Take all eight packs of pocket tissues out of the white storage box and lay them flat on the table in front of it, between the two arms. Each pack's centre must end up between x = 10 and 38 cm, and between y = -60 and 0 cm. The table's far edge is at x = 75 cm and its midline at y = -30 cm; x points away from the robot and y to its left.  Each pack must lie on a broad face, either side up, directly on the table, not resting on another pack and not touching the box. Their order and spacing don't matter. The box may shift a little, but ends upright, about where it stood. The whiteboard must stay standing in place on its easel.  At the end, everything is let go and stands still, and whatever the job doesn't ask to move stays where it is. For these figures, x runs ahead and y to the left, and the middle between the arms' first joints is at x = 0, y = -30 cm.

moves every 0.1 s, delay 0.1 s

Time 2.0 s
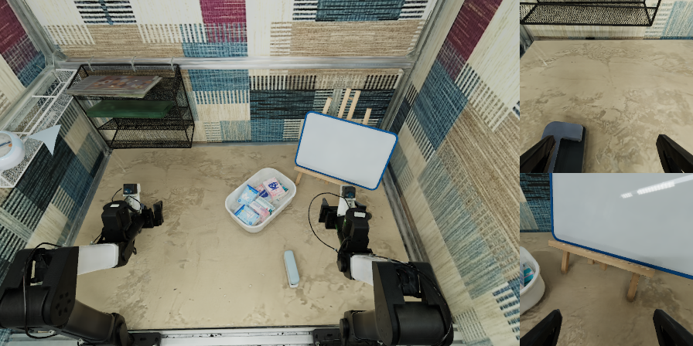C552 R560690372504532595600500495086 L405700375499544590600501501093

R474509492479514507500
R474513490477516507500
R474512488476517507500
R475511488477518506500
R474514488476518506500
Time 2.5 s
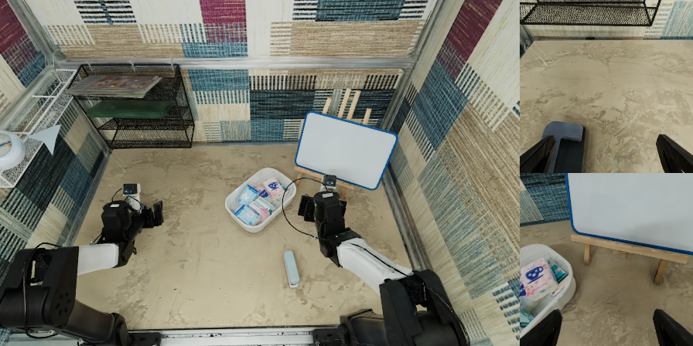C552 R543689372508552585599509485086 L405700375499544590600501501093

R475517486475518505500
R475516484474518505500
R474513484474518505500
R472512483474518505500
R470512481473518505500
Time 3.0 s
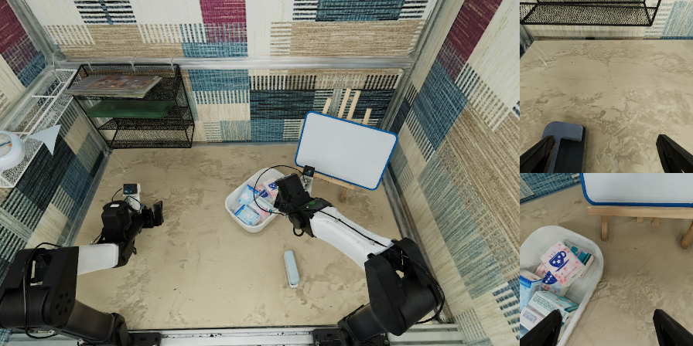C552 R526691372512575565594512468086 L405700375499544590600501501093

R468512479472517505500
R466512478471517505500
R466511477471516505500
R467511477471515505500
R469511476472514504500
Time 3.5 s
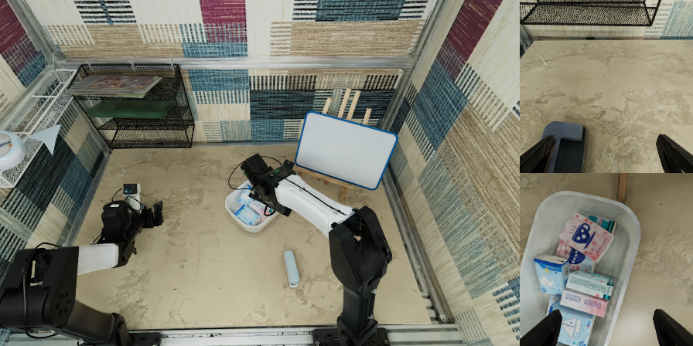C552 R507692372511591540586511450086 L405700375499544590600501501093

R470510476472513503500
R473509477474512502500
R475509477476511501500
R482508478480509500500
R488507479482507499500
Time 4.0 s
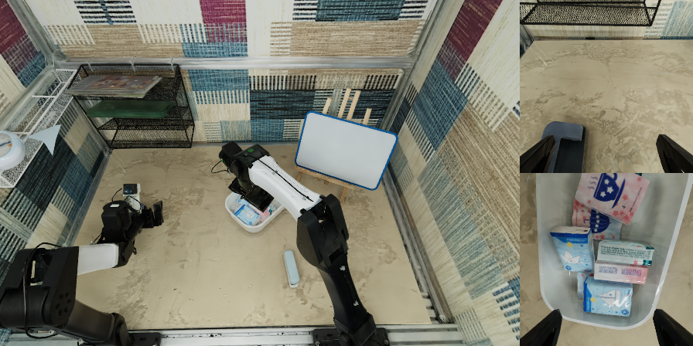C552 R491693372505598518578508438086 L405700375499544590600501501093

R493506482486505498500
R495506487489503498500
R500506487491502497500
R503507487492501496500
R506507487493501495500
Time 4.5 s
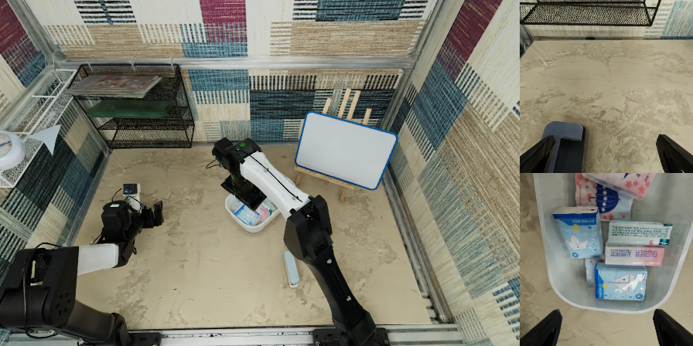C552 R487693371502599511576506435086 L405700375499544590600501501093

R506506488494501495500
R505506489495501496500
R505506490495500496500
R504506492496500496500
R503505494497500497500
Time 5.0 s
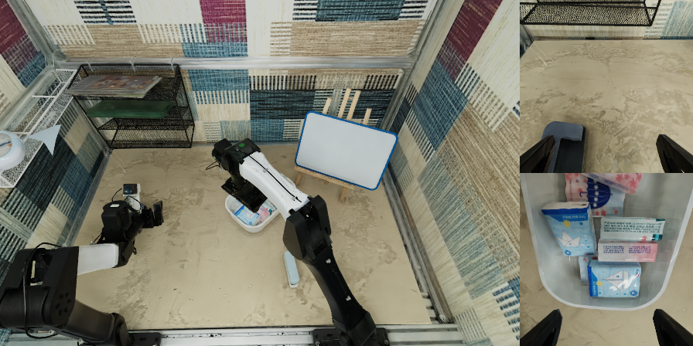C552 R488694369504600507575501434086 L405700375499544590600501501093

R502503497
hold
R501498501
R501498501
hold
R500498501
R500498501
R500498501
R500498501
R500498501
R500498501
R499509504502499501500
R498519508503498502500
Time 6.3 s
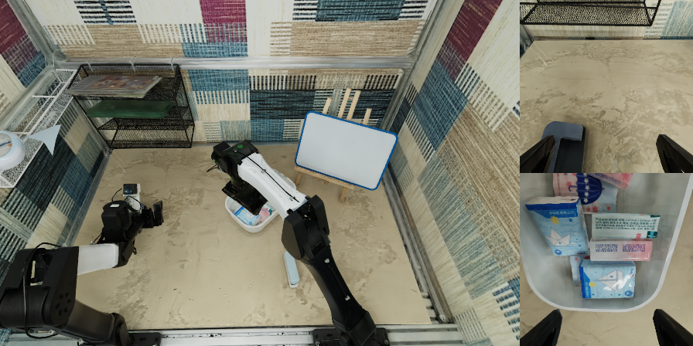C552 R488696368506600505575499434086 L405700375499544590600501501093

R499529508503497502500
R498527510504497503500
R497520511506498504500
R496514511506498505500
R497508509505499504500
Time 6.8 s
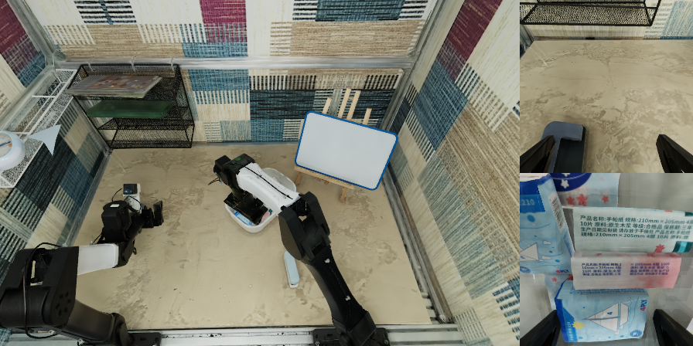C552 R489712367509600502577495436086 L405700375499544590600501501093

R498503508504499503500
R500498506503499503500
R501497504502499502500
R502496503
R502494503
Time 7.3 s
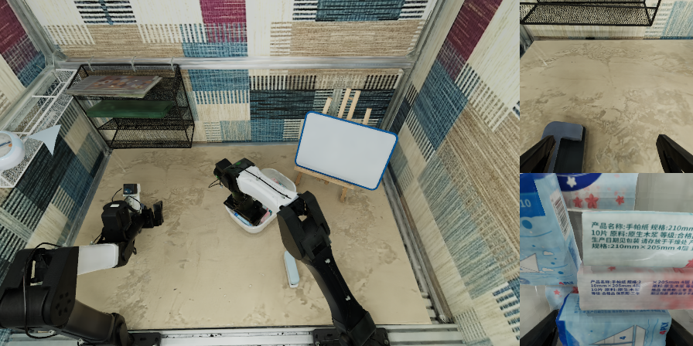C552 R488714368507600504577497436086 L405700375499544590600501501093

R502494503
R502495503
R502495503
R501494502
R499494502
R499496500
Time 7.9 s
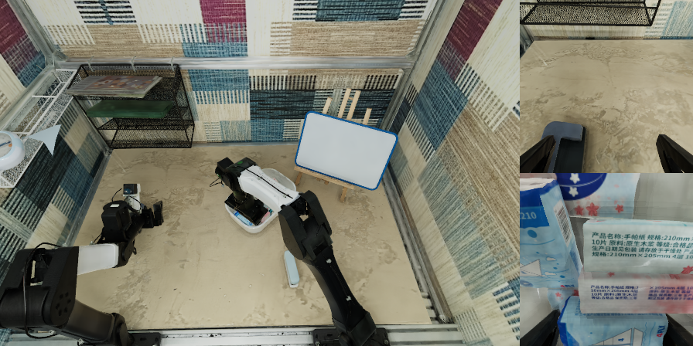C552 R489713369506600505577498437086 L405700375499544590600501501093

hold
hold
hold
hold
R499501499500500500460
R500500499500500500460
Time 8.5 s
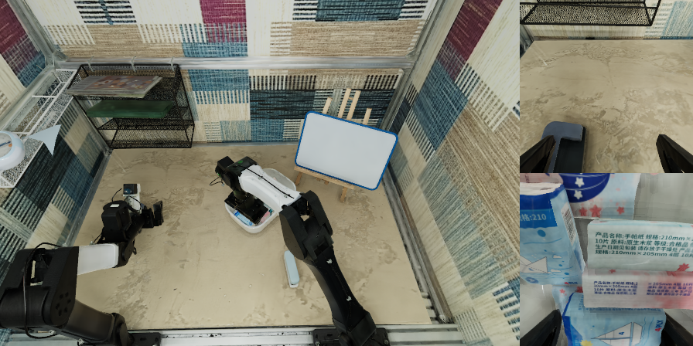C552 R489712369506600505577499437067 L405700375499544590600501501093

R500500500500500500460
R500499500500501500460
R502485497500500500460
R504472495500500499460
R503446497503498502490
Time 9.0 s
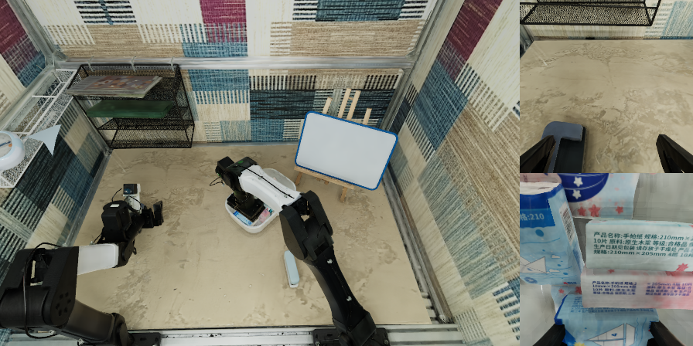C552 R489712369506600505577498437063 L405700375499544590600501501093

R500424501506496505490
R494428489508488506490
R489444474508480505490
R488482453503472500490
R482511446500468497490
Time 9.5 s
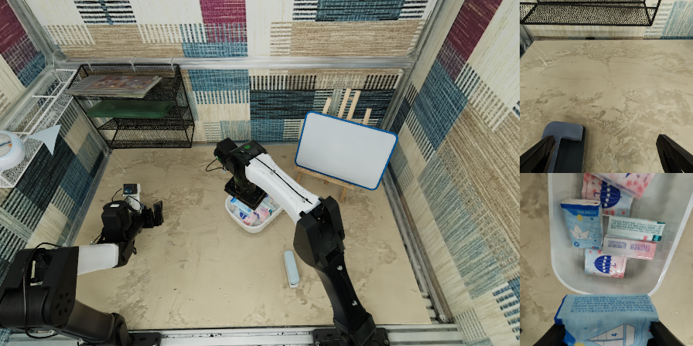C552 R488686362497599515586510449063 L405700375499544590600501501093

R479532441499463496490
R477537439500460497490
R475535434501457499490
R472530432502456501490
R471533438502459502490
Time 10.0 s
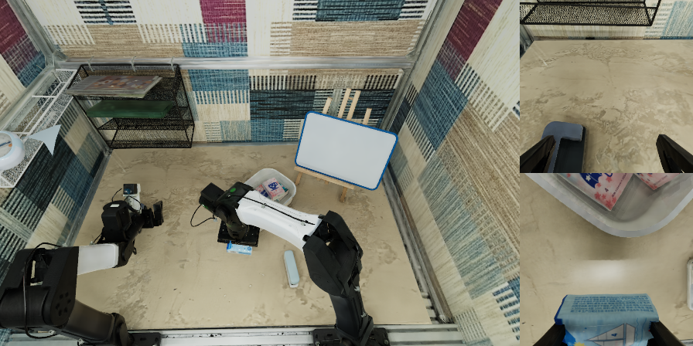C552 R484699335501600508600499492063 L405700375499544590600501501093

R473538444501463502490
R480541466500475502490
R486541485500484503490
R490533498500492502490
R495530502500497501490
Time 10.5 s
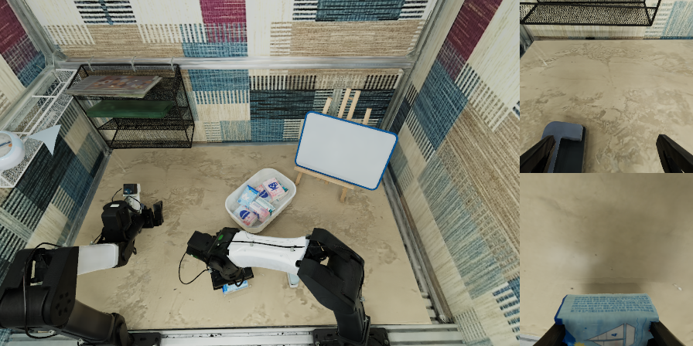C552 R479712315498600508595499531063 L405700375499544590600501501093

R496523502
R498519501
R498515501
R499515501
R500513500498499497490
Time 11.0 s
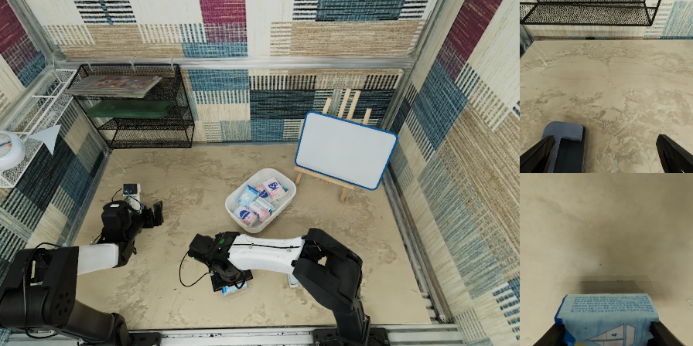C552 R478717316497600509595500532063 L405700375499544590600501501093

R500507499
hold
R499498500
R498498500
R498498500
R498497500
R498498501
R498498501
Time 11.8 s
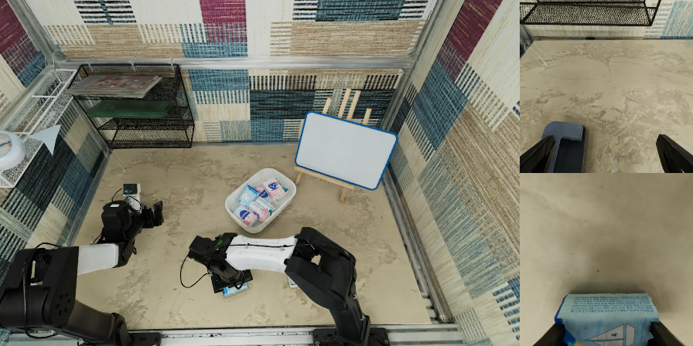C552 R478719316498600507594499533063 L405700375499544590600501501093

hold
hold
hold
hold
hold
R502500499500500500523
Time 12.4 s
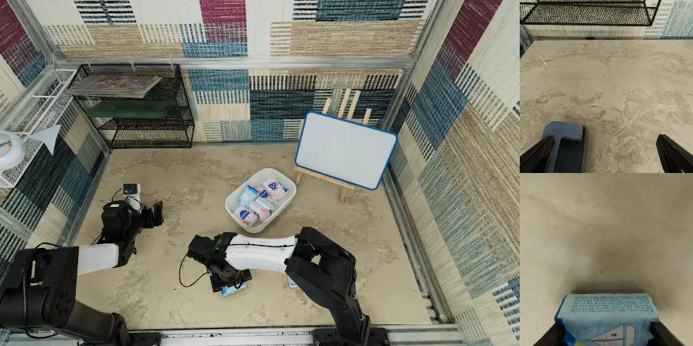C552 R478719316497600508594500533063 L405700375499544590600501501093

R501500500500500500523
R506486498499500498520
R511473495499500496500
R508448500500498497500
R505428504502497500500
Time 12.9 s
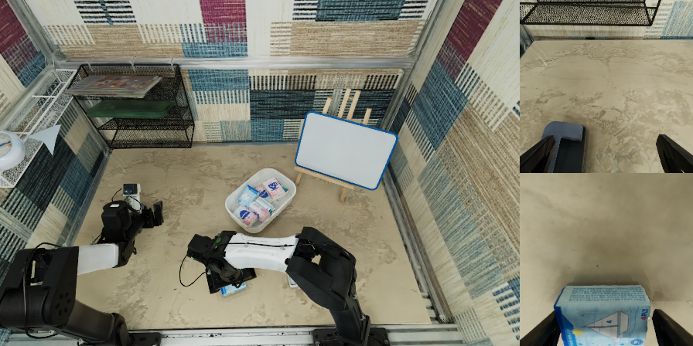C552 R479715315502600506594497533084 L405700375499544590600501501093

R511431531505494504500
R522446553507493506500
R537473571508493503500
R540489577508492502500
R535493575509489503500
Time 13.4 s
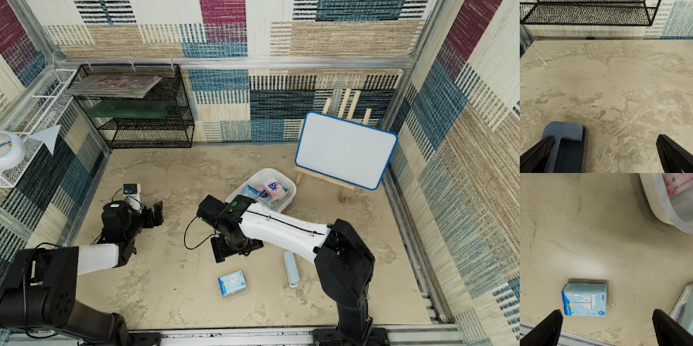C552 R487698336496599511594500535084 L405700375499544590600501501093

R530492576510488504500
R525493578510487505500
R524496580510488506500
R524501579509488505500
R524502578509489505500
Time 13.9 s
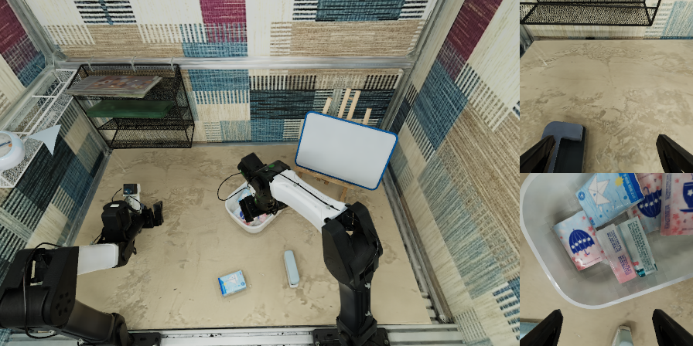C552 R504696367492598520591499541084 L405700375499544590600501501093

R520504572509490505500
R517507565509491505500
R510508547507492505500
R505508535505494504500
R498503520504496503500
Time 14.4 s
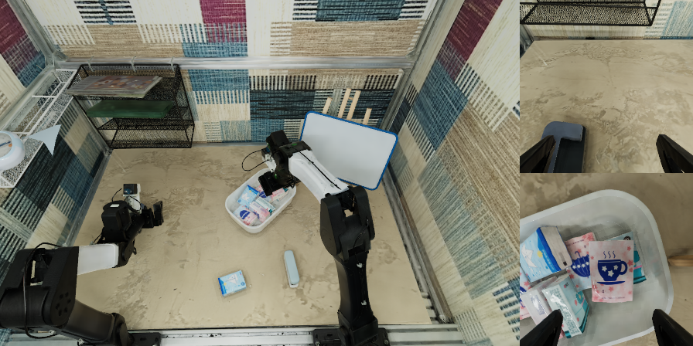C552 R515700390488596526589499546084 L405700375499544590600501501093

R493499513504497503500
R492497507503497503500
R493497507503498503500
R493497507503499503500
R493498506503499503500
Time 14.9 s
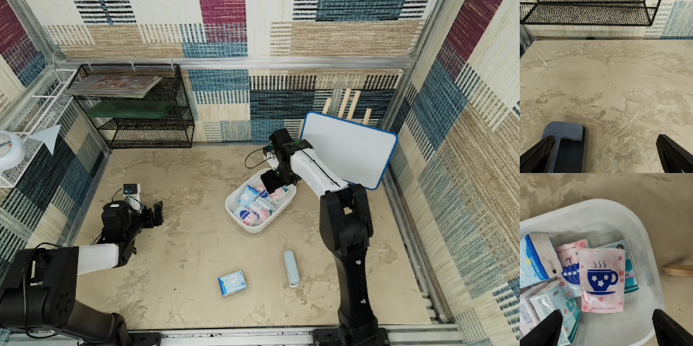C552 R515701392487595527588499548084 L405700375499544590600501501093

R494498506503499503500
R496499504
R497500502
hold
R500501498
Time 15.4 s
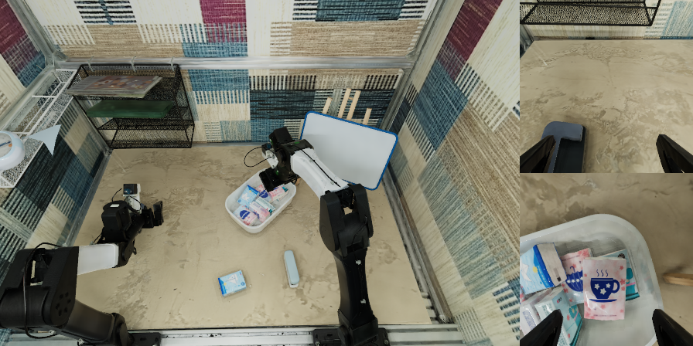C552 R514700394484594530587500549084 L405700375499544590600501501093

R501502498
R501502498
R501502498
R501502497
R501502497
R501501498
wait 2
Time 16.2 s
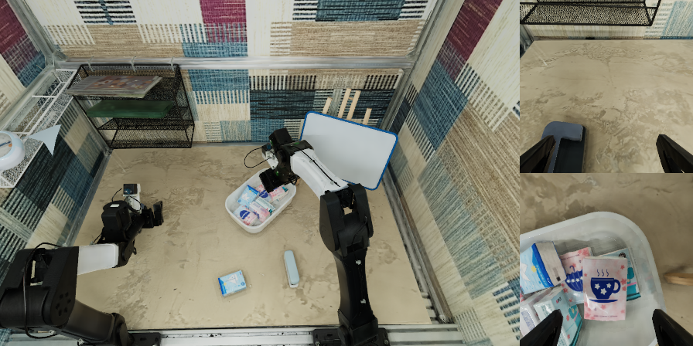C552 R514701394484594529587500549084 L405700375499544590600501501093

hold
R496510504501501500481
R492522508501501500481
R492529509501501500490
R494534508
R498530504
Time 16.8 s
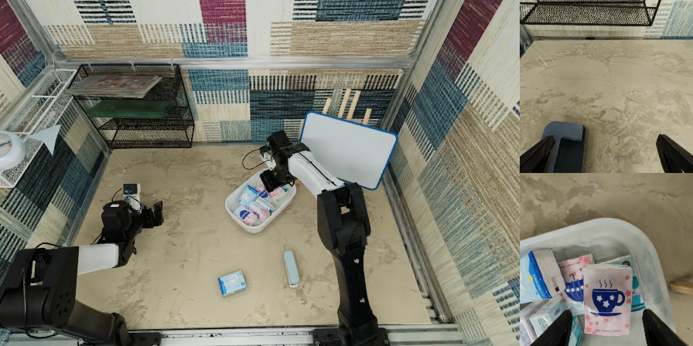C552 R512705395483594530587500550066 L405700375499544590600501501093

R500522504499502499500
R500513504
R500508504
R500505504
R500504504
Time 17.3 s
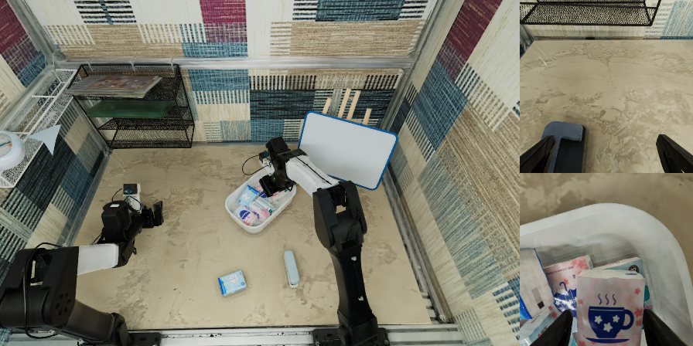C552 R511711395484594528587500550066 L405700375499544590600501501093

R500504503
R500504503
R500503503
R500501503
R500499502
R499497503
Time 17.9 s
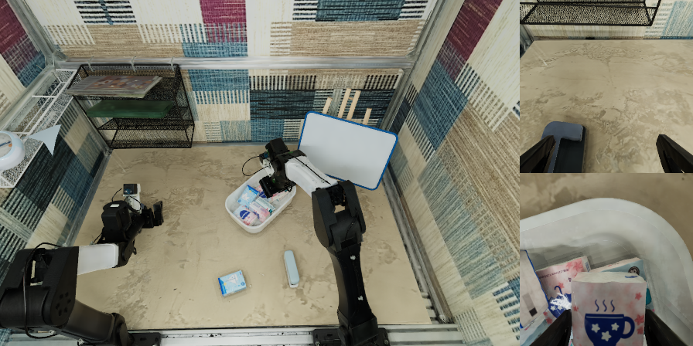C552 R512713395485595528588500548066 L405700375499544590600501501093

R499496502
R499497502
hold
hold
hold
R500499500500500500460
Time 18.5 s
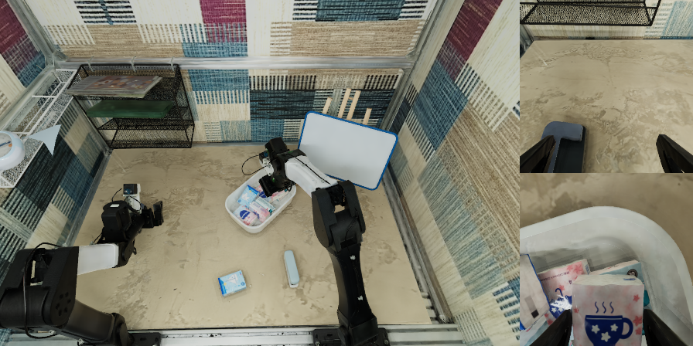C552 R511712396485595529588500548066 L405700375499544590600501501093

R501499500500500500460
R500499500500500500460
R500499499500500500460
R502486495498499499460
R503474491496497499460
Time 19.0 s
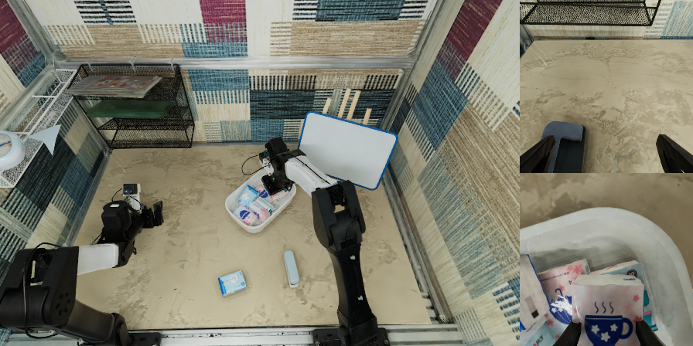C552 R511712396485595529588500548041 L405700375499544590600501501093

R505450487498492499490
R508433482499486500490
R518442465501477501490
R525451452503470502490
R538469434502464502490
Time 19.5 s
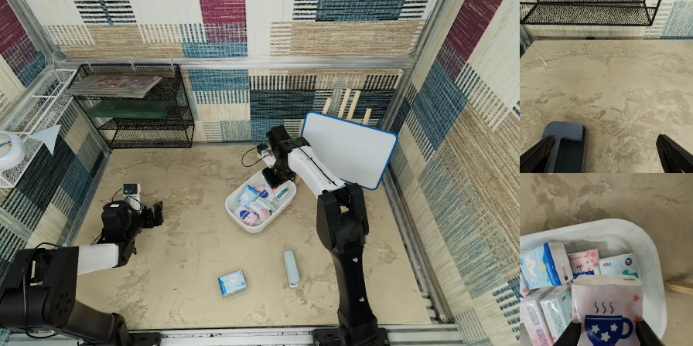C552 R514696390481595526578499562041 L405700375499544590600501501093

R542484428501460502490
R543494423500457502490
R541496422501455503490
R539495423502455503490
R538494425503455503490
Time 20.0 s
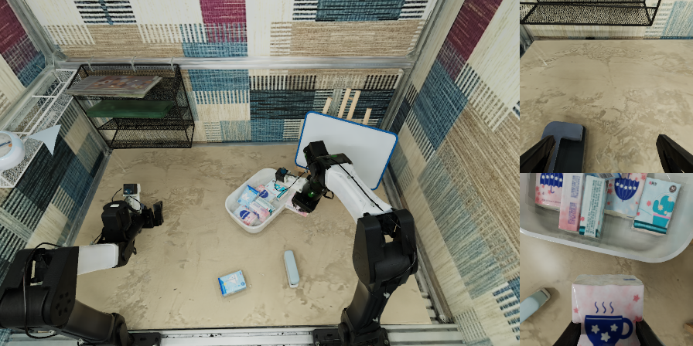C552 R534693362473595514544499590041 L405700375499544590600501501093

R533511435504460503490
R529529442503464503490
R515551460501475503490
R504561479501483503490
R497553492502490504490
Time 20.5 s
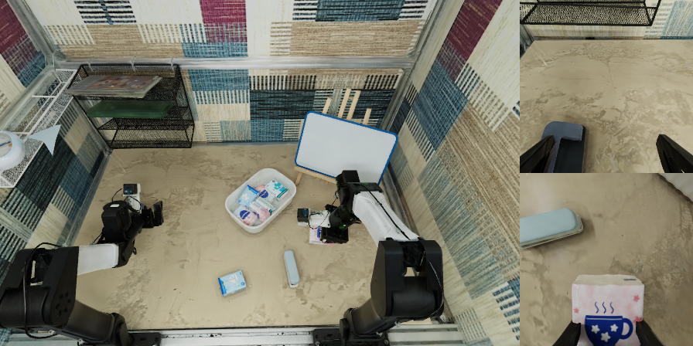C552 R547704343470595505513499599041 L405700375499544590600501501093

R495544496501494504490
R495530495500496504490
R495520493499497504490
R495512491499498504490
R495507489498499504490
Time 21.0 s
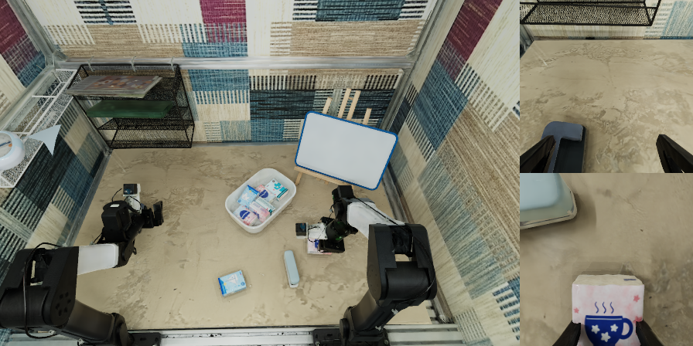C552 R547719344470595505506497600041 L405700375499544590600501501093

R495504488497499504490
R495503488496499504490
R495503486496499504490
R496503486496499504490
R496502487496499504490
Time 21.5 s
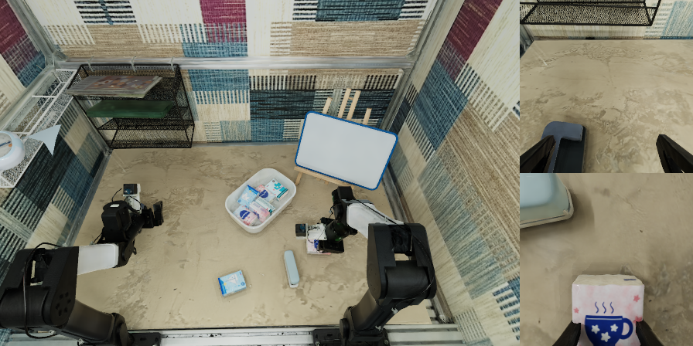C552 R546720343468595505506497600041 L405700375499544590600501501093

R497500492497499503490
R498500493
R500500494
R501500496
R501500498
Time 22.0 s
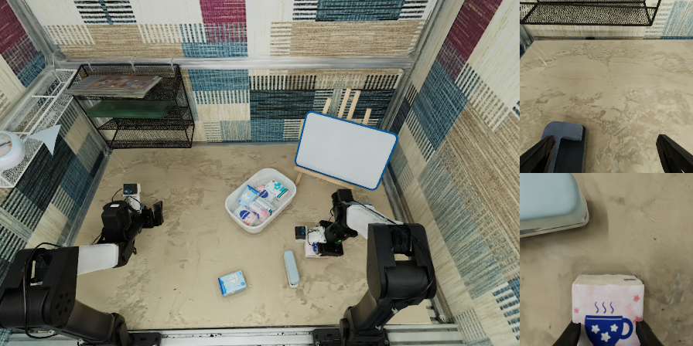C552 R545720341466594502504499600041 L405700375499544590600501501093

hold
hold
hold
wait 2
R501500501501500499540
R501499501501500499540
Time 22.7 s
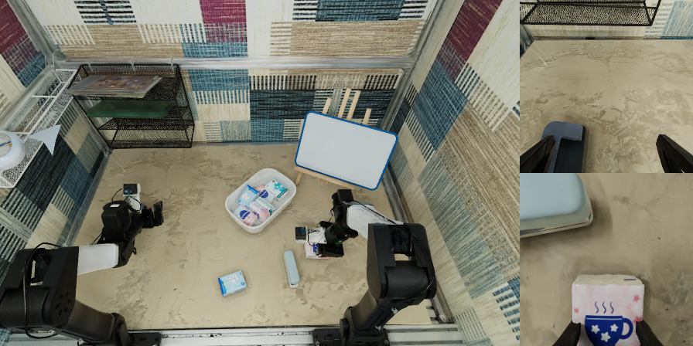C552 R545720340466594501505500600046 L405700375499544590600501501093

R501487496498500499534
R502475491496500499500
R498455498499495495500
R493439509503491492500
R476445524508480486500
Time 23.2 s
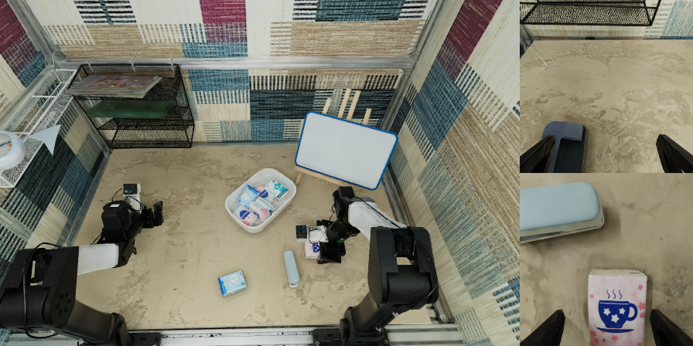C552 R545710341468595499502502600080 L405700375499544590600501501093

R460459529508471481500
R451476530507466478500
R452486532505466476500
R458489532506468476500
R461486533507469478500
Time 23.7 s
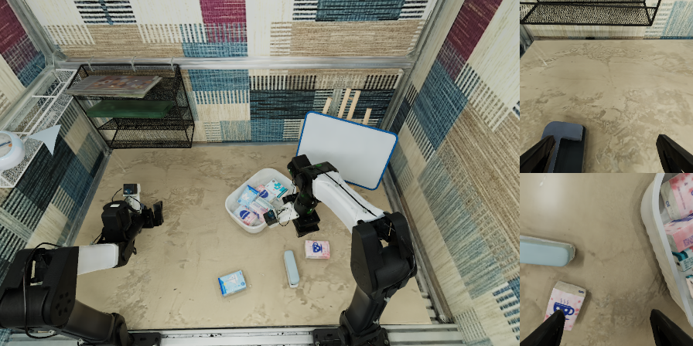C552 R522697355488599501459494591080 L405700375499544590600501501093

R463489532508471479500
R464493532508473481500
R466506529507476482500
R467515527506479484500
R475518520504484487500
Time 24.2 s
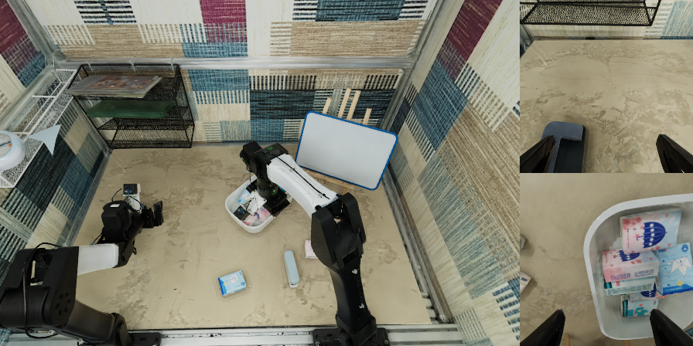C552 R505695368503600509432495574080 L405700375499544590600501501093

R481516515503488491500
R492508509503493494500
R497501506503496496500
R499499505503497497500
R498499504502498497500
